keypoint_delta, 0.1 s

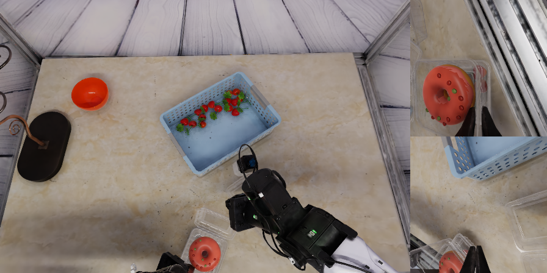R 64 634 82, -48 83 28, 87 43 23, 0. L -35 693 -67, 50 85 17, -35 38 -85, 7. Camera 761, 0 93 37, 100 0 0

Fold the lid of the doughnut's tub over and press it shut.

R490475466501500504501500504 L500500500501498504498502496
